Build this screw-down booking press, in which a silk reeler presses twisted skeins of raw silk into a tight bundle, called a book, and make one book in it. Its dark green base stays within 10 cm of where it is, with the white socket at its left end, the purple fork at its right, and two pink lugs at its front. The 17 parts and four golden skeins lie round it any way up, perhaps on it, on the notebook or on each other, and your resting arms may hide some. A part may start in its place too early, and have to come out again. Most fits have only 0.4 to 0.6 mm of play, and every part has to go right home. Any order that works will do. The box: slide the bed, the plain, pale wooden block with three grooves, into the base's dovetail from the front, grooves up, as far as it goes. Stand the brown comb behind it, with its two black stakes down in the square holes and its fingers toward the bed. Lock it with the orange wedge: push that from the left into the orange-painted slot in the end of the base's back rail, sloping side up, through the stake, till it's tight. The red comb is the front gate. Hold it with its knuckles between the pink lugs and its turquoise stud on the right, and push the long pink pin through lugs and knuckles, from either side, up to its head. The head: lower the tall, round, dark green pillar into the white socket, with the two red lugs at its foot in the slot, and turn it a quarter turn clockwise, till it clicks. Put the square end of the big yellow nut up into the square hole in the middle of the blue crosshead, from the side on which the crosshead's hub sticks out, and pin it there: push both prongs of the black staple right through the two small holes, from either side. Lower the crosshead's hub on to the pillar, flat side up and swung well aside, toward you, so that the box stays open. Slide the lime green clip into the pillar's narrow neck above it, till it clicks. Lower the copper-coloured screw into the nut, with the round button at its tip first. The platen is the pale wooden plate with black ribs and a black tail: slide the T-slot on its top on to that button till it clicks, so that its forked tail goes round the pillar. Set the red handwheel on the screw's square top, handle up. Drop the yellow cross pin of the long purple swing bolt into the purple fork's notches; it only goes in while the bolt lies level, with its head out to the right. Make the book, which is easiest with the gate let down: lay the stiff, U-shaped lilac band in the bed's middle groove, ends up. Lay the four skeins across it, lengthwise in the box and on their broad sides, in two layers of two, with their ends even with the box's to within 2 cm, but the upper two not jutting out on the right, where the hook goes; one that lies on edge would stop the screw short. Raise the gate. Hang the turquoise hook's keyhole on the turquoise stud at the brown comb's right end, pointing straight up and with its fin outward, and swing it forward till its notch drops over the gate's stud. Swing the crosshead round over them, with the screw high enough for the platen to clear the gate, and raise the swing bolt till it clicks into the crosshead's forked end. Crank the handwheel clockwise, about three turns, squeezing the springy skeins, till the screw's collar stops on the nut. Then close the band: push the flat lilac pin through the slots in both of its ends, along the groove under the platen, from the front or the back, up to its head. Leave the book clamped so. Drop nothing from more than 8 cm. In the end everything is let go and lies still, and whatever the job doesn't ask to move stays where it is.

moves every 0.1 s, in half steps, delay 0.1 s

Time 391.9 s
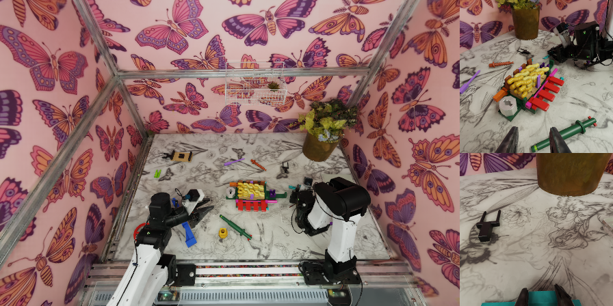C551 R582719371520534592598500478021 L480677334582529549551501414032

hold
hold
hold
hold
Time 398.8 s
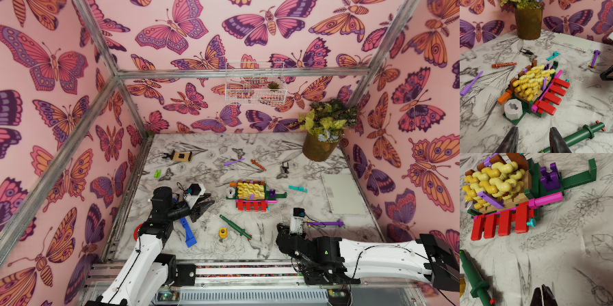C551 R544703316467561572590544503000 L480678339582530548551500414032

R451484434474490522500
R444488438475490516500
R436490444479490511500
R434490450482490508500
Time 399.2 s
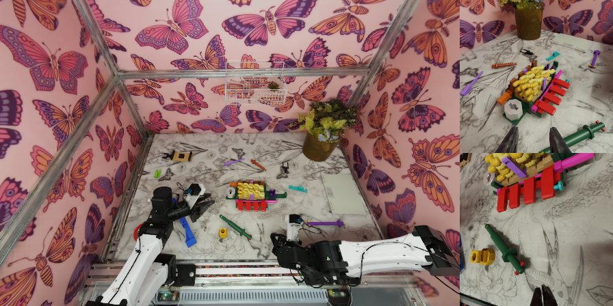C551 R535701306455563563583555505000 L480677339582530549551500414032

R443502489492496492500
R452510525502502476500
R463512555511508466500
R474516568517506459500
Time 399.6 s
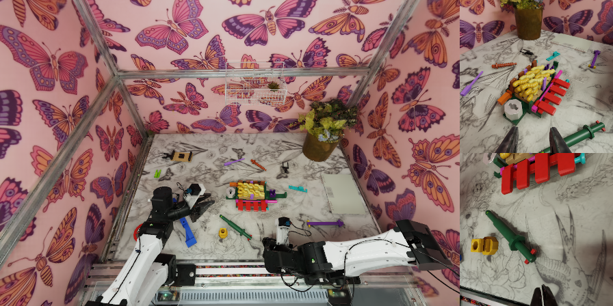C551 R528703304459569560587549503000 L480677339582530549551500414032

R487516575522506456500
R492514580525506453500
R493512583527506451500
R493512585527506449500
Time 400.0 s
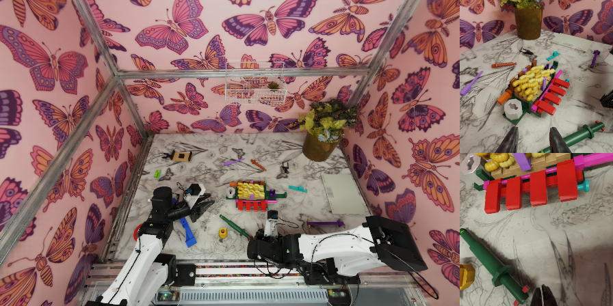C551 R525708315478571567596529501000 L480678339582530548551500414032

R496518588526504453500
R500526589523504458500
R504524582518502470500
R500520574513498481500
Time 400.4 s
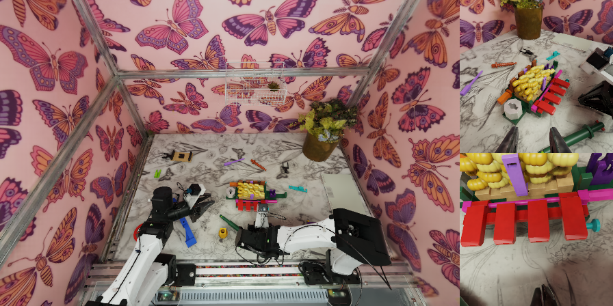C551 R525714327495567574600508499000 L480678339582530548551499414032

R495504569509496490500
R494494564508496494500
R496480547506496493500
R495472528502494492500
